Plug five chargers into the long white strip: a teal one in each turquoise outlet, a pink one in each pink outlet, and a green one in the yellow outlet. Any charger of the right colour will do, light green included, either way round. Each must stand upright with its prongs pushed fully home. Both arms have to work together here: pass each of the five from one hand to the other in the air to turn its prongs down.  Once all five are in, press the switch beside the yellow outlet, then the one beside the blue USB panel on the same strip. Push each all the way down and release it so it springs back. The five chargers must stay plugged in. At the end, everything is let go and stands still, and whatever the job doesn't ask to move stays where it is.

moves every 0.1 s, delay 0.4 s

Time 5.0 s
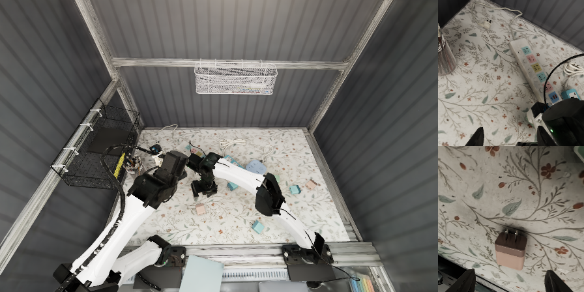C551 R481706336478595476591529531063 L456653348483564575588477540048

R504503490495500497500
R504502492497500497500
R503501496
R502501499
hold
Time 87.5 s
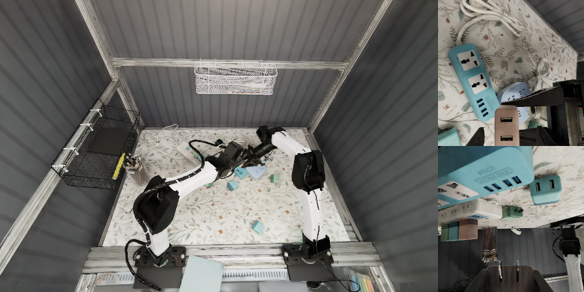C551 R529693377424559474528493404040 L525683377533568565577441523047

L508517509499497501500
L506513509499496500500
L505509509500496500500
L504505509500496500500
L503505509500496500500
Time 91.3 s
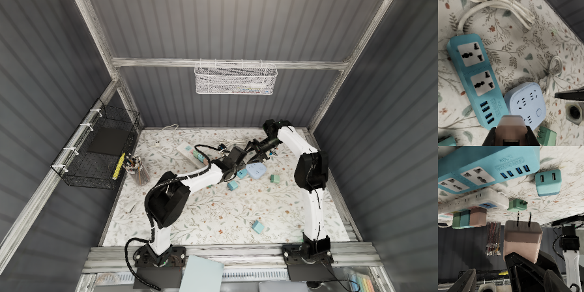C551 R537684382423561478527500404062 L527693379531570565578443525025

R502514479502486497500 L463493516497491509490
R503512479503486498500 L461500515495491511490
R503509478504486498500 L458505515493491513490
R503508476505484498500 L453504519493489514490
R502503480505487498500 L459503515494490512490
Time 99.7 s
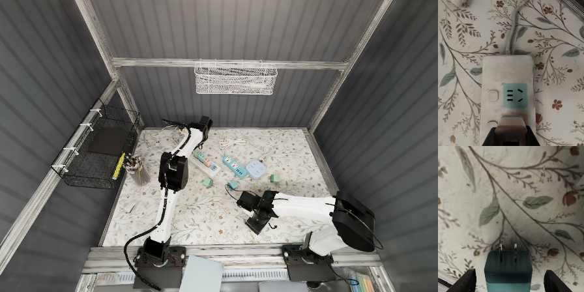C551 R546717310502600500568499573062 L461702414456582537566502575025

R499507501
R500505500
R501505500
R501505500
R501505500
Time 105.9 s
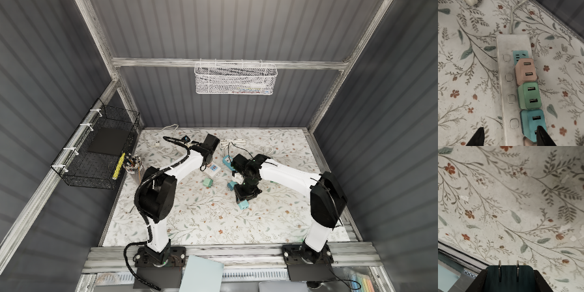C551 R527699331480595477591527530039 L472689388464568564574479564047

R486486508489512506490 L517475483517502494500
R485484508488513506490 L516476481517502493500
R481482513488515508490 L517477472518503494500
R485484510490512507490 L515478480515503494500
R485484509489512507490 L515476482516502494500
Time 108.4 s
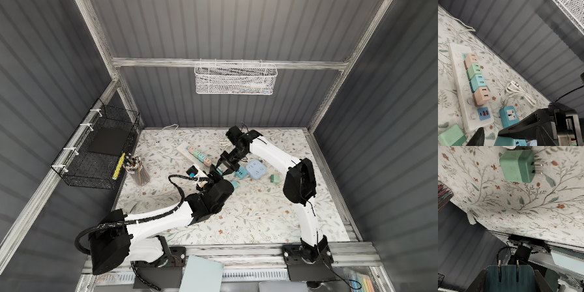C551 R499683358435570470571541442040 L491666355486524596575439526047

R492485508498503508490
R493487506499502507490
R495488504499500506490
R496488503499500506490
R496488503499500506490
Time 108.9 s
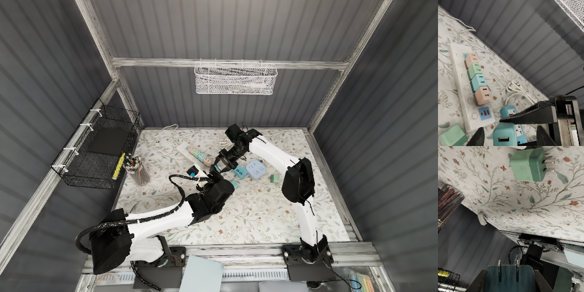C551 R497682361432568472566540436040 L492666355486524596575440526047

R496488502499500506490
R497489503500500505490
R497491502501499504490
R498494502501499503490
R499498500
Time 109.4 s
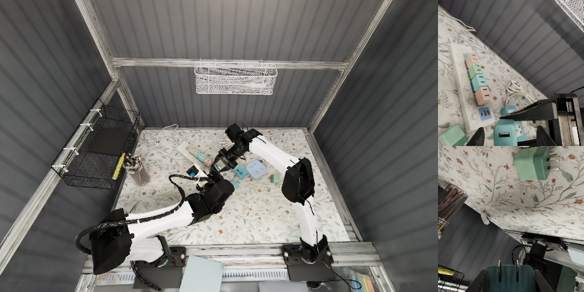C551 R496681361430566472564540435040 L491666355486524596575440526047

hold
R500502500
R501503500
R501502500
R501502500
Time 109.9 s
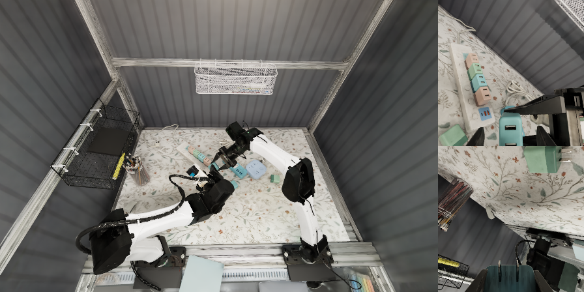C551 R495678362428563472563543435040 L491666355486524596575440526047

R501502500
R501502500
R501502499
hold
hold
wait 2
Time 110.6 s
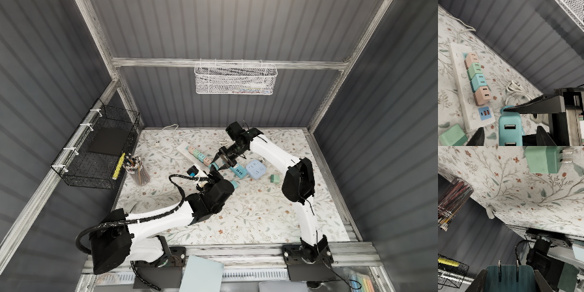C551 R495678362428563472563544436040 L492666355486524596575440526047

L502505506500500499500
L504510510
L505513512500500498500
L506512511
L505508507
L504507506
L503507505
L502508505
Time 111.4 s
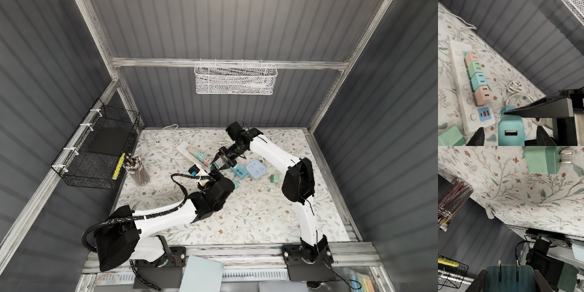C551 R495679362428563472563543436040 L493669358486525596574439527047

L502509505
L502509506
L501508504
L500506502
L500504500
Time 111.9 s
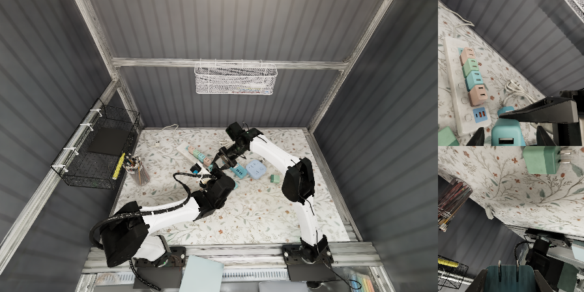C551 R495679362428563472563543436040 L494671361486525596573437527047

L499504499
L499504499
L499505499
L498505499
L498505499
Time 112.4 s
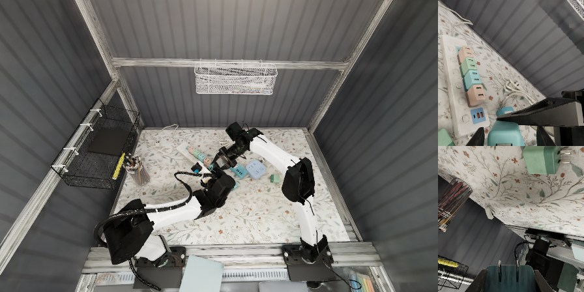C551 R495679362428563472563543436040 L495672362487524596573437526047

L499503499
hold
hold
hold
L500500500499500500460
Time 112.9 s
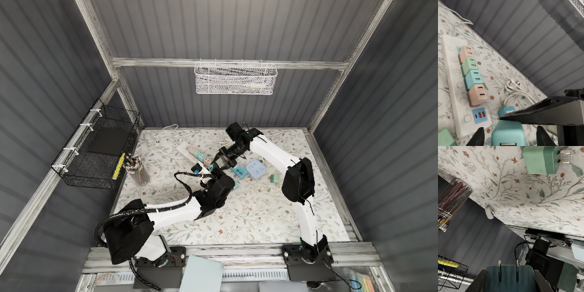C551 R495679362428563472563543436040 L494673362487525596574438526047

L500500500499500500460
L500500500500500500473
L501499500500500499475
L501499500500500499475
L501499500500500499475
hold
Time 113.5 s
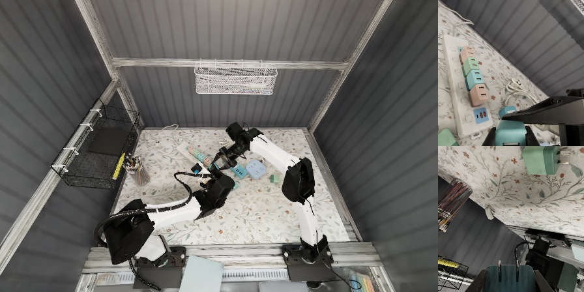C551 R495679362428563472563543435040 L494673362486525596574438526025

hold
R500499500500500500524
R500499501500500500524
R500499501500500500522
L500498500
L500497500
L500497500
R508491504 L498499499
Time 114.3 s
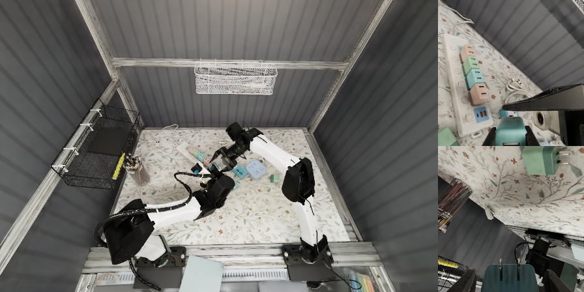C551 R496679362428563472563543435062 L494674362487526596574438527025

R517483508 L495501499
R524478510 L493504498
R527479510 L491505497
R533490508499499500500 L486506505498499500490
R537498506 L482503515496498500490
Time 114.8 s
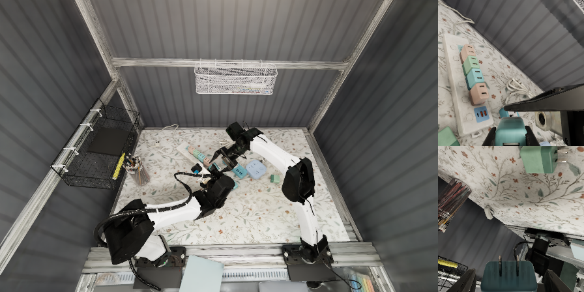C551 R497677362428564472563543436062 L494674362487526596574438527025

R542504507498498501500 L480501522495497501490
R531503504498498502500 L487499517495499501490
R530501503498497503500 L488500522493499502490
R531500502499497503500 L485505527490499503490
R535498504499496504500 L478508535488498505490
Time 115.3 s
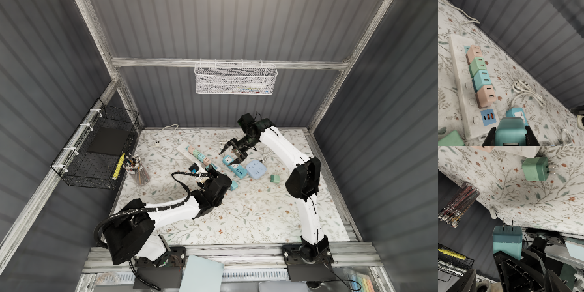C551 R510671369428565476562545435062 L489676365483529594573440532025

R530498504499497504500 L483508527489500505490
R518498502499498504532 L484509526488501505490
R504503496497497503532 L484508528488501505490
R495505493496497502517 L480508534487499505490
R494505493495497502500 L483507527489499504490
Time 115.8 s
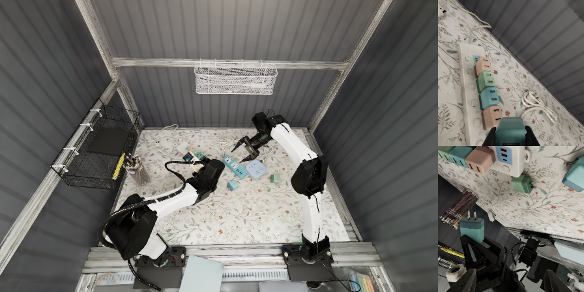C551 R525670374427565478561548437062 L481676377477538590571443542025

R494505495495498502500 L484508526488500504490
R495505496496498502500 L483509527488500504490
R495506497496499502500 L478508534487499505490
R497505498497499501500 L481508526489500504490
R498504499 L481508524488500504490
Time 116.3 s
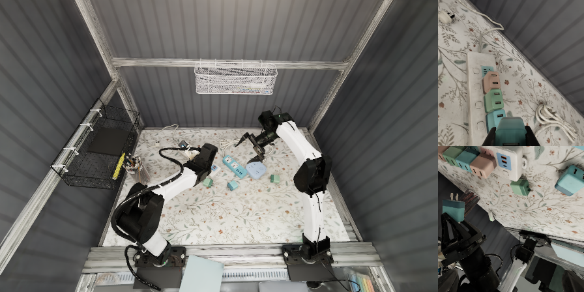C551 R527670374427564478561549438094 L474678389473548583571451551025

R499503499 L481509525487500504490
L477508533486499505490
L480508525488499504490
L480510522487499505490
L480511523486499505490
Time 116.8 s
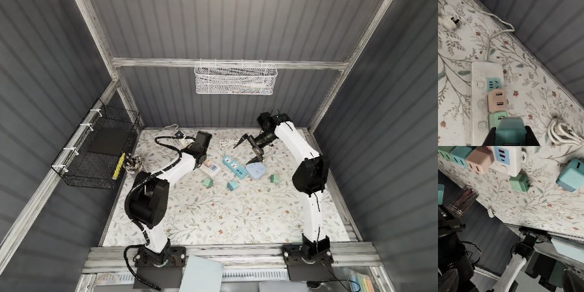C551 R526671373426562474562547437094 L466680402468558575570460560025

L477510531485499505490
L478510523487499504490
L477514519485499504490
L478517518482498505490
L481515519484499504490
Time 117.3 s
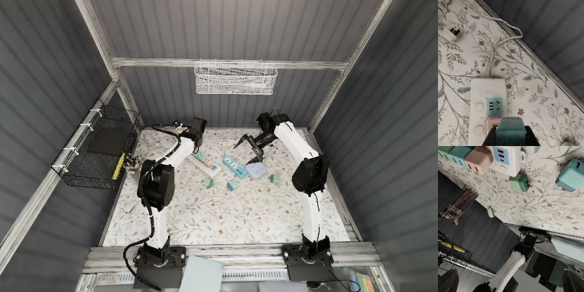C551 R526671373426562474562547437094 L459681416463565566568470567025

L485525507483499504490
L489535492480500504490
L497536486481501504490
L501533484483501503490
L502529483486501502490
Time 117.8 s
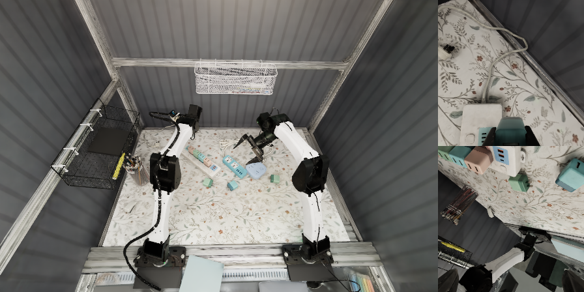C551 R526671373426562474562547437094 L451684428459572556565480573025

L502521487490501501490
L502516490492500501490
L503516491493500501490
L503517491493500501490
L504517491494500501490
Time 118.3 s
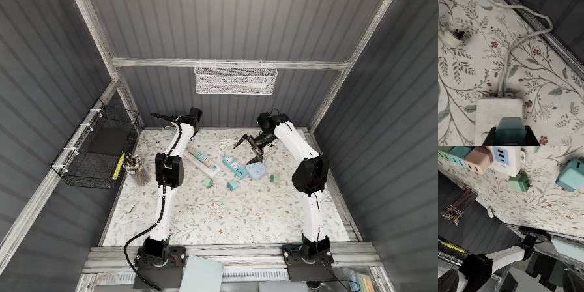C551 R526671373426562474562547437094 L450695425457579544566494575025

L505516492494500501490
L505518491494501501490
L504517492494501501490
L503513493495500501490
L502509495497500501490
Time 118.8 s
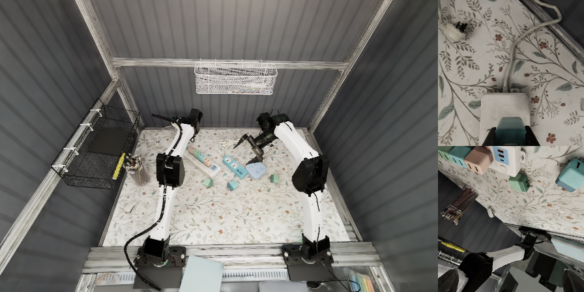C551 R526671373426562474562547437094 L451697423457581541565497576025

L502508495497500501490
L502508496497500501490
L502508496497500501490
L502508496
L501505497
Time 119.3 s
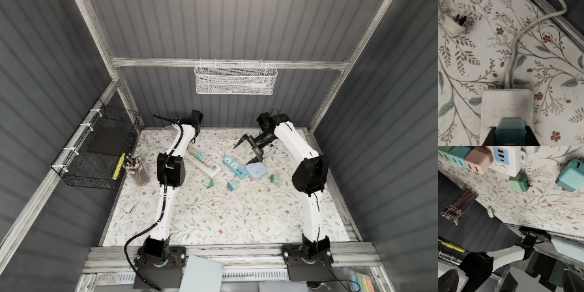C551 R526671373426562474562547437094 L451699422457582539566499575025

L500501498
hold
hold
hold
hold
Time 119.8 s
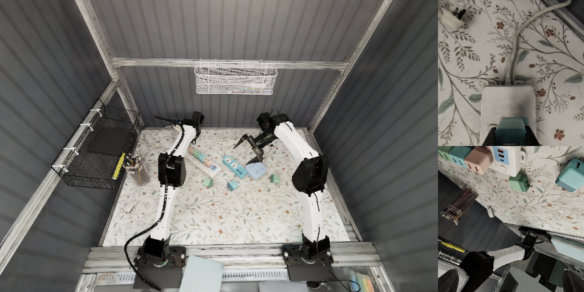C551 R526671373426562474562547437094 L452701421457582537566501575025

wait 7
L500501500
L501502500499500500490
L502504499
L503506498
L503507497
L503507497
L502504498
L502504498
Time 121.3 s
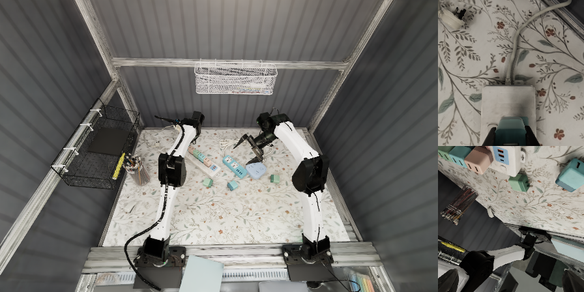C551 R526671373426562474562547437094 L452701421457582536566501575025

L501504499
hold
L502497501
L501497501
L501497500
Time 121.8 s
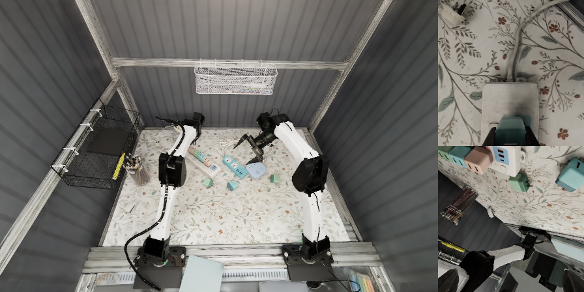C551 R526671373426562474562547437094 L452704420456583534566503575025

L500496500
L500496500
L500496500
L500496500
L500496500
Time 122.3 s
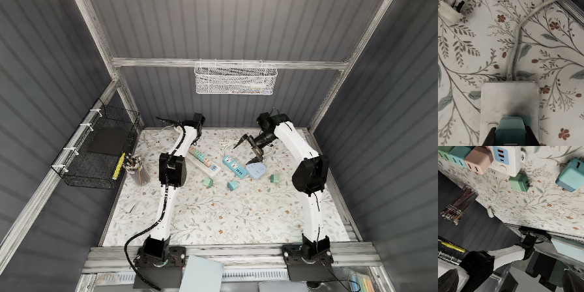C551 R526671373426562474562547437094 L453704421456583535566503575025

L500496500
L500496500
L500496500
L500496500
L500497500
L500497500
L500497500
L500497500
L500497500
L500497500
L500497500
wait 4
L500504500
L500507500
L500509500
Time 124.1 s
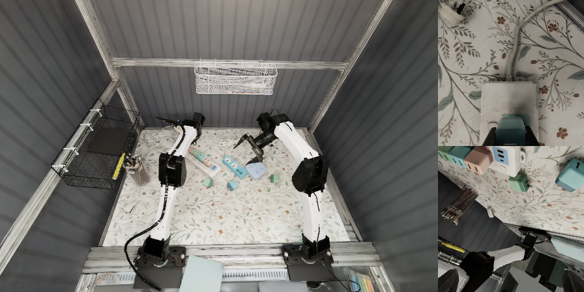C551 R526671373426562474562547437094 L453703421457583536566502575025

L500509501
L500509501
L500511501
L500513501
L500514501
L501522500498500500490
L501529499497501499490
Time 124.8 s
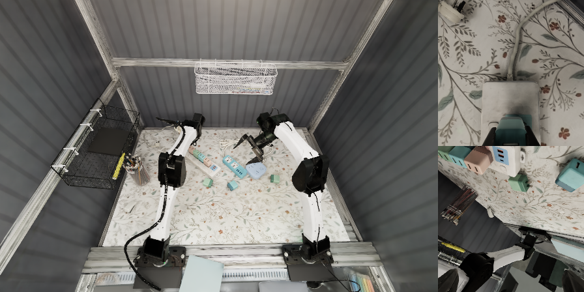C551 R526671373426562474562547437094 L453704420457583536566502575025

L501535496495501499490
L502538494494501499490
L503540493493501498490
L503540493492501499490
L503545492491501498490
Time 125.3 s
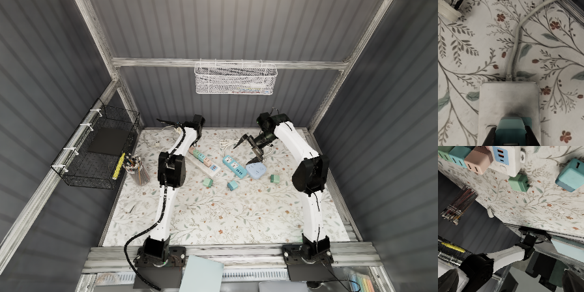C551 R526671373426562474562547437094 L452706420456582537566501576025

L503548492491501498490
L503551491490501498490
L503554491490501498490
L503556490489501497490
L503559490489501497490
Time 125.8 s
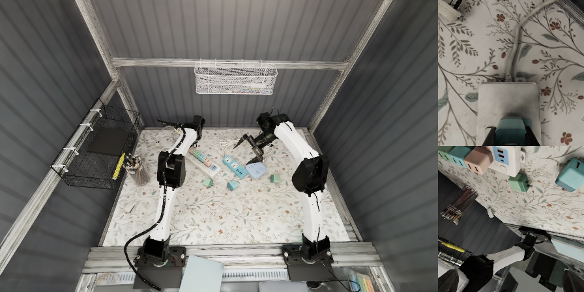C551 R526671373426562474562547437094 L452706420456581538566501576025

L503562489488501496490
L504561489488502496490
L504557490488501496490
L504556489488502496490
L504556489488502496490
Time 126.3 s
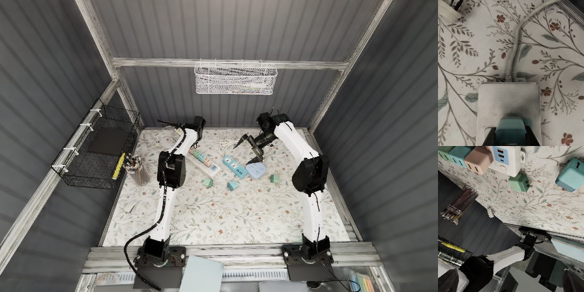C551 R526671373426562474562547437094 L453708420455581538566501575025

L504556489488502496490
L504556489488502496490
L504556489488501496490
L504557489488501496490
L505557489488502496490
L503541492491501497490
L502526495495501498490
L501513497497500499523
L499501500500500500523
L498502500499500500520
L498502500
L498490500
L498477500
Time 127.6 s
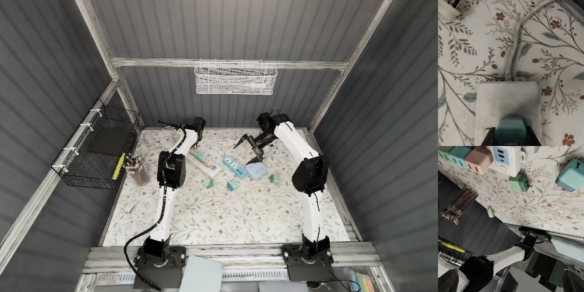C551 R526671373426562474562547437094 L453708420455581538566501575047

L503473492498500495500
L507480482496501491500
L514498466491502484500
L520508460489502480500
L518513470491502482500
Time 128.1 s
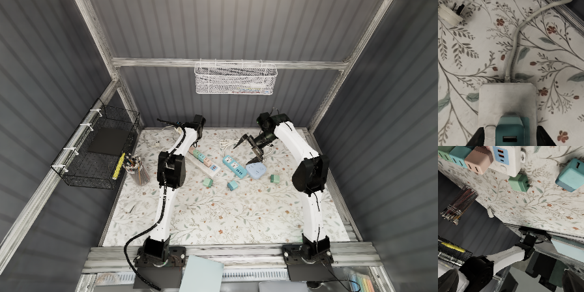C551 R526671373426562474562547437094 L453700421455580541566498575047

L519515475493501482500
L519518477493501483500
L518517477493501483500
L516512484496501485500
L515509488497501486460
